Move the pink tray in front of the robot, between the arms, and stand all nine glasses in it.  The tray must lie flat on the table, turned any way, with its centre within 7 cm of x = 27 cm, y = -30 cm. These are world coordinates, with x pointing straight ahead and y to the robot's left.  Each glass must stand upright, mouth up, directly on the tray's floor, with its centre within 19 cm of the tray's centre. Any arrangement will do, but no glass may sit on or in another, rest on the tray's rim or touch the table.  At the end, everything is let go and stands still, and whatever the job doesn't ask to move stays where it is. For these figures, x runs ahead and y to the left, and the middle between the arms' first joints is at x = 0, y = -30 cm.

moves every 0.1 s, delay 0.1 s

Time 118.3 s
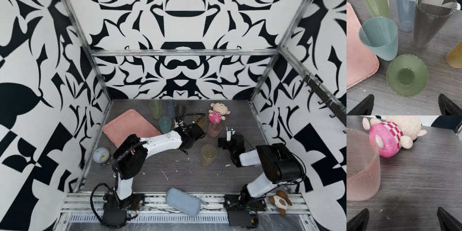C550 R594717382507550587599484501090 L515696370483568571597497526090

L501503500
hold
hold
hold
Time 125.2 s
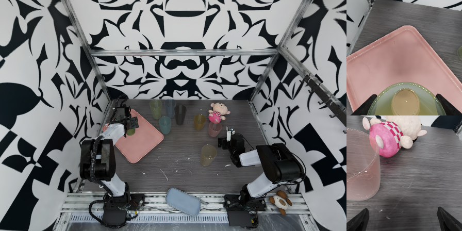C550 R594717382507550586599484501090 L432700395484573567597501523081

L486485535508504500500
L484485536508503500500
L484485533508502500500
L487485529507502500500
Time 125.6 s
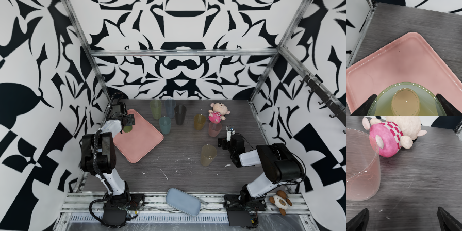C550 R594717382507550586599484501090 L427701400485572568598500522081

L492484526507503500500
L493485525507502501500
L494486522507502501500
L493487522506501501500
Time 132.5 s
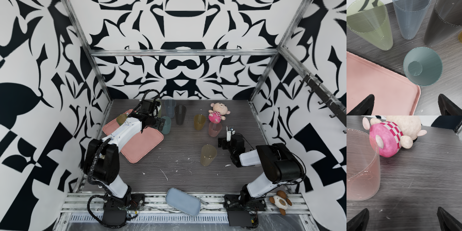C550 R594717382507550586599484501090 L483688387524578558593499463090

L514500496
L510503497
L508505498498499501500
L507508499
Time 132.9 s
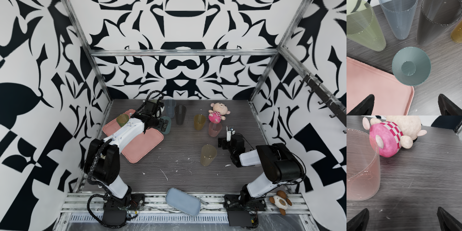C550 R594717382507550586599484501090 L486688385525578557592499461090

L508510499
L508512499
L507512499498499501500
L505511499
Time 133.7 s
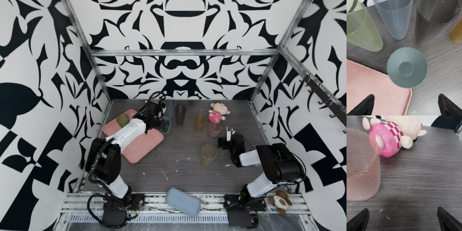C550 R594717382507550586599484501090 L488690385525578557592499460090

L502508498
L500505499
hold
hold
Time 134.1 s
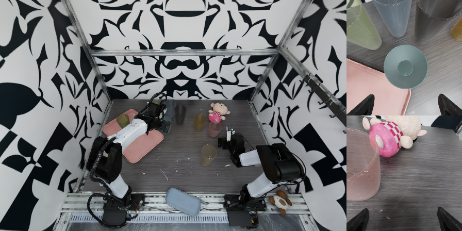C550 R594717382507550586599484501090 L488692385524579556592499461090

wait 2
L502504503
L503509506
L506518513
L509524519
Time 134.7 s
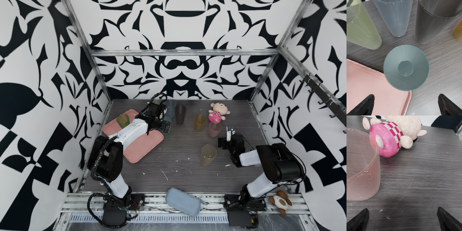C550 R594717382507550586599484501090 L489695386523580555592500461090

L512523526
L514518532
L515504535504500498500
L516490538507500497500
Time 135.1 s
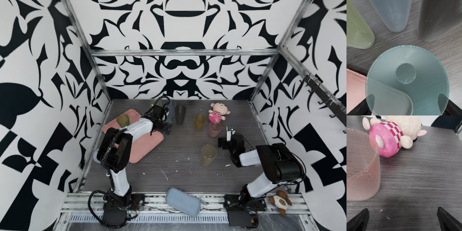C550 R594717382507550586599484501090 L491707392522583551592500461090

L514483531507500497500
L511484525505501497500
L507488516503500498500
L504490510
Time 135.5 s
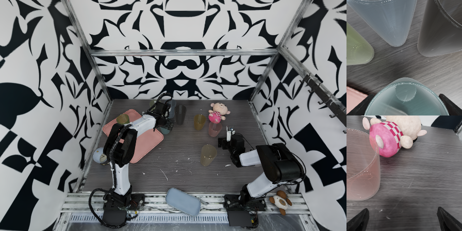C550 R594717382507550586599484501090 L494705399523580555592500461090

L503491506
L502491505
R500492499 L502491505
R500485499 L502491505
R500470495500499500500 L502492504501501499494
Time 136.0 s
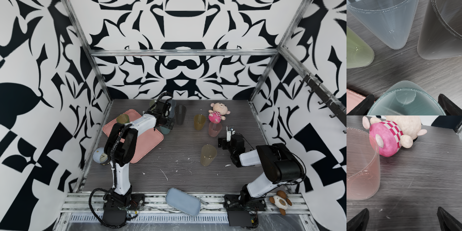C550 R595716382507551586599484501090 L495704400524580556592500462090

R500458493500498500500 L501495502501501499494
R500466495 L500500499500501500489
R500470492496495500500 L500501498499501500489
R500476486491492500500 L500501498499501500489
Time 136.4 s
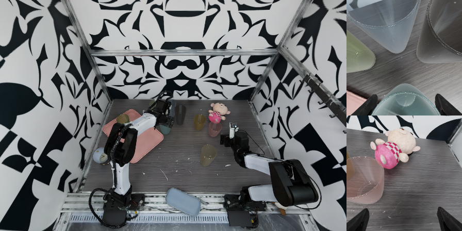C550 R595703381506547588599485502090 L495703401524579557592499462078

R500480486492492500500 L500501498499501500489
R497471485493490500500 L500495498499501500494
R495472481491488500500 L500488498499500500494
R495476481491489500500 L500486498499500500494
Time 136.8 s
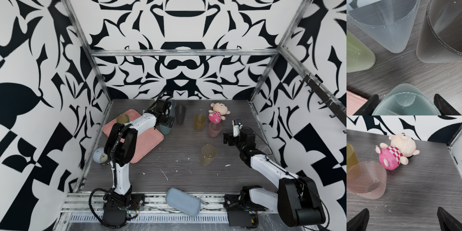C550 R595696377501550586599485507090 L496703401524579556592499461078

R490469473492486500500 L496470501501501500504
R484469465490484501500 L492454504502502500500
R479474458489483501500 L481452507503505500500
R474478456489483501500 L469455509504506499500
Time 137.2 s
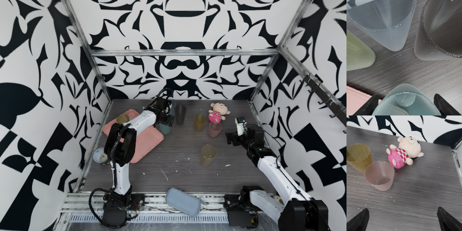C550 R593682370490554583597487520090 L495696401525581553591498459078

R472489454488483501500 L460464507503508500500
R469498454487483501500 L457472506503510500500
R467499455489484502500 L459474508504512500500
R467499456490485502500 L460476509505513500500
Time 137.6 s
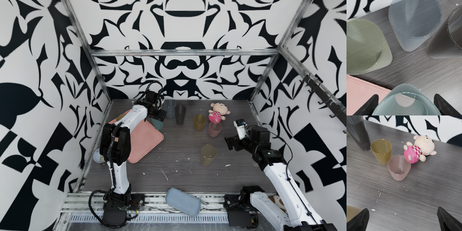C550 R585679358478561576593490535090 L480692404527582550590498456078

R477498467493489502500 L474478506505511500500
R478499469493491502500 L475482507505512499500
R475500468493491503500 L473486507504512499500
R469500464493490503500 L465488509503513499500
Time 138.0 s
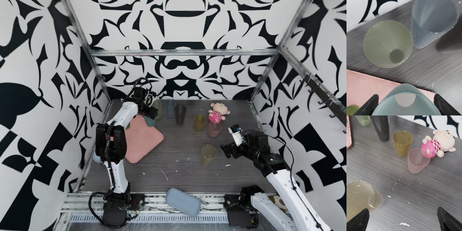C550 R575680348467566568587493548090 L470688406532581550585498448078

R481498473495495502500 L471492509503510500500
R487502479496498501500 L474497506502510500500
R489504484497499501500 L481498503501510500500
R487507485496498501500 L482496505501510499500
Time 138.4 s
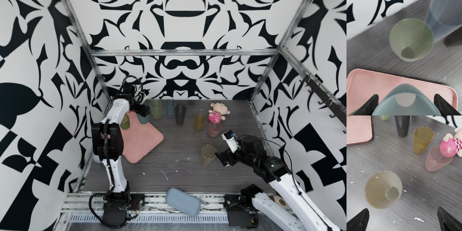C550 R567680340460567563582496557090 L460687409534580548582499443078

R489509486496499501500 L479495506502508499500
R493510489496500500500 L482495504502507499500
R496508491497501500500 L489496501501506499500
R498508495 L493496501501505499500
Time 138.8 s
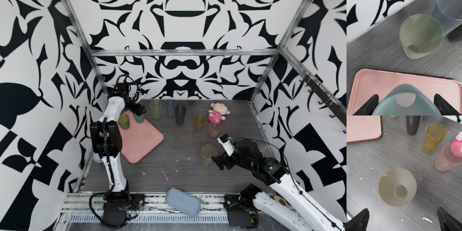C550 R563682336457568559580499560090 L453686411536580547580500440078

R499509497 L494496502501504499500
R499510499 L492496503501504498500
R497507501500501501500 L490496503501503498500
R496505502 L490497503501503498500
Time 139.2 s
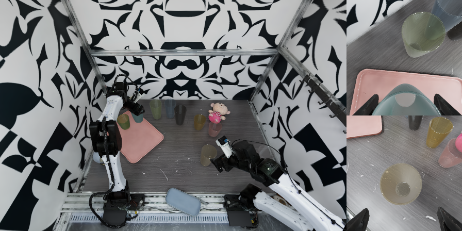C550 R562686335457570557580499560090 L450686412537580546578500437078

R496503502 L492497501501502499500
R496502502 L496497501501502499500
R498500502 L498496501502502498500
R498499502 L499496502502502498500
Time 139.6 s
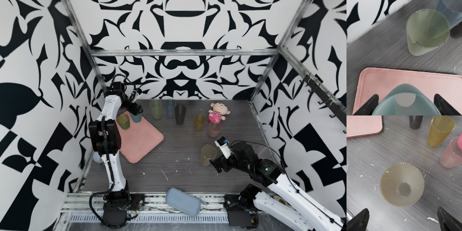C550 R562687335457570557580500560090 L449686412537581546578500437078

L499496502502502498500
L499496502
L499496502
L499497501
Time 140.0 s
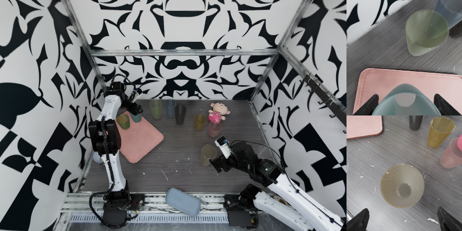C550 R561687335457569558580500560090 L449686412539580546577499436078

L500498501
hold
hold
hold
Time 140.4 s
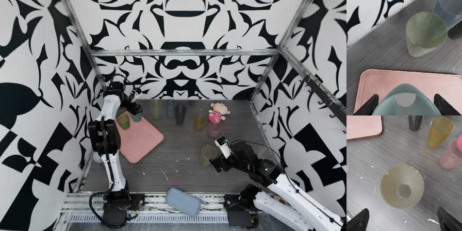C550 R561687336457569558580500560090 L448685412540579546576499436078

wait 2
R498505502 L500507501
R496510505 L500514501
R491519511 L500527502
R487524516500499499500 L500541502
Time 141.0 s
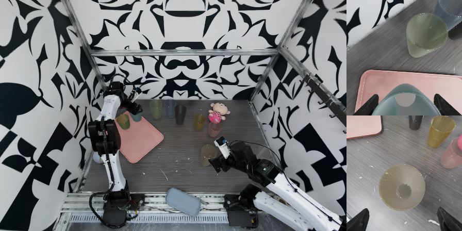C550 R561690336457570558580500560090 L448687413540579547576500435078

R481522523 L500544501
R477516528503499501500 L500540503
R476505530505499503500 L500528504
R477497529506499504500 L500520505503499500500
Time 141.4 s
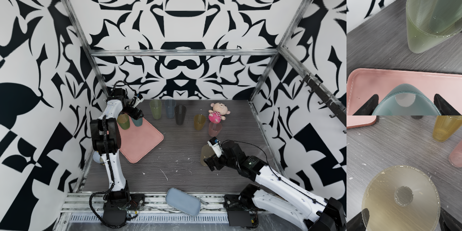C550 R556701342460574554580500560090 L448699412540580545576498435078

R482491523506500504500 L501512504
R486488519506500503500 L501509502
R490485514505500503500 L501507500
R493484510505499503500 L501507498
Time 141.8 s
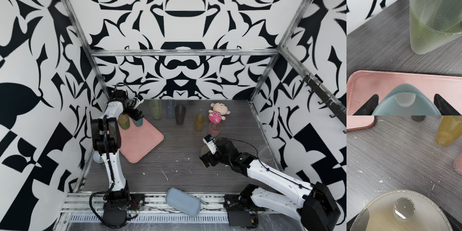C550 R552703347460573555580499560090 L448700414540579547576500435078

R495484508504499503500 L501508497
R496486506503499502500 L501506497
R496487506503499502500 L501502498499499500514
R496487506503499502500 L501500499500500500513
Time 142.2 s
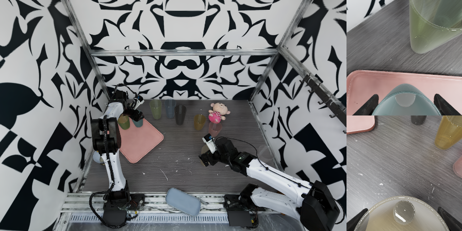C550 R551701348459572556580499560090 L448702413540579547577500436081

R497490505503500501494 L501500499499500500509
R498494502502499500494 L501500498
R500497500501499500489 L501500498
R501499501500500500489
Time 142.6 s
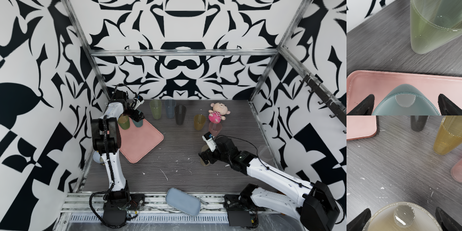C550 R550699349458570558580499560084 L448702414540579547577500436089

R501494500500500500489 L499493496
R500490499500500500489 L497486494
R500483500500500500494 L496476491
R500480499500500500494 L494464491
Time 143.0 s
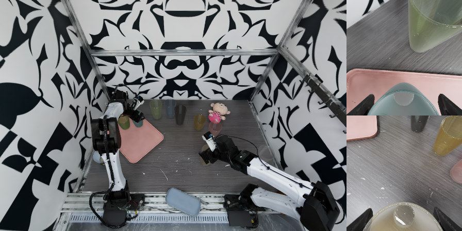C550 R550697349458570558580499560080 L448703412540580544577497436089

R501478498500500500494 L493453488504500502494
R502478497499500500504 L493444485505501504494
R504480496 L500452473506501505489
R504481496 L505464464505502507489
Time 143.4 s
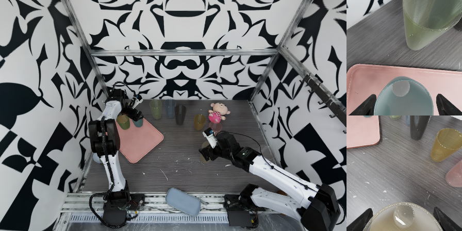C550 R550689350457569559580499560080 L448692408540580546577498436081

R504486495 L507480464503502507489
R505482497 L509491464503502508489
R507477498 L511497465503502508489
R508474499 L510499465503501508489
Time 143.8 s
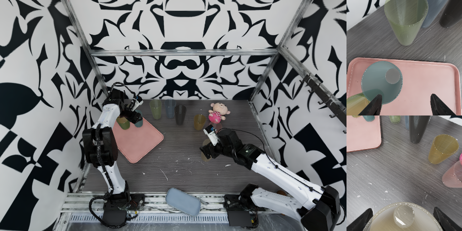C550 R550682351458569559580499560080 L452690394537582544576501435063

R514474504 L510495468506501509489
R521478507 L510494470507500509489
R527478510497499499500 L511497466507500509489
R517488504497497499500 L505495480506499507489
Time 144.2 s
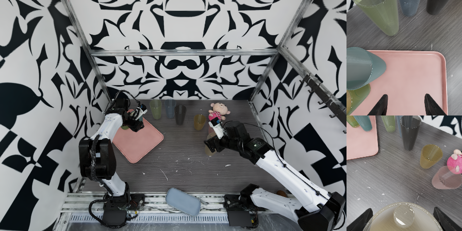C550 R557671356459567562583498556080 L457691381534583544573506432047

R516493504496495499500 L504497480506498507490
R520497507495494499500 L506500479506498508494
R528493513496495499500 L509505468505498509500
R519494509497495500500 L507500477505498507500
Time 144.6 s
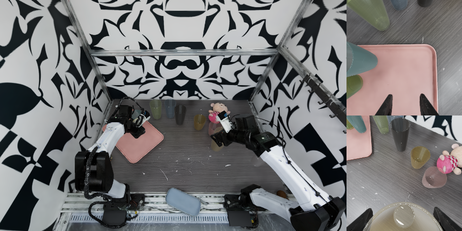C550 R565668360461569561583498556080 L461693372531584545572511432037

R515493506498493500500 L505502481506497507500
R516493507497492501500 L507508481506497507500
R524490513497494501500 L510516473505497507500
R518493509497495501500 L507509482505497506500
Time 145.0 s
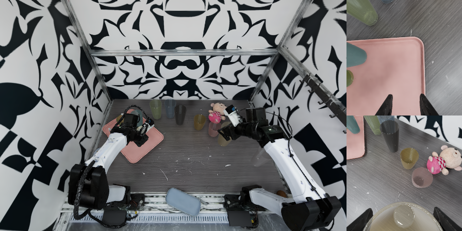C550 R576664367462569562583497555080 L466697360527585545570516430037

R512495506497493502500 L503510494506496505500
R510497503496493502500 L502512503506496505500
R512496505496494503500 L503517502505496505500
R512496505497495503500 L504514502505497505500
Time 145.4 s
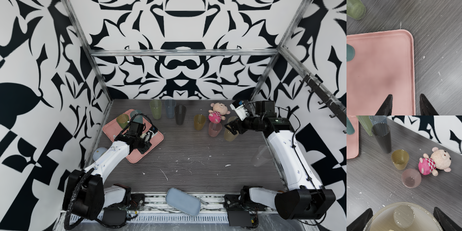C550 R583661371462569561583496556080 L469703355524586546569519430037

R506498501497495503500 L502510505506497504500
R501500498497495503500 L499506507506497503500
R499500497496495503500 L498506509505497503500
R499501498496496504500 L498505510505497502500
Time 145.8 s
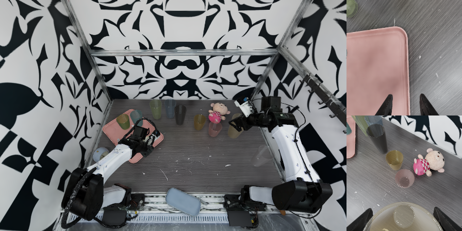C550 R586659373461569561582495558080 L471707355522585548569521430037

R500501499496497504500 L498507510504497502500
R500502498496497504500 L498508509503498503500
R500501498496497504500 L498507509503498503500
R500500498497497504500 L499506509504498503500
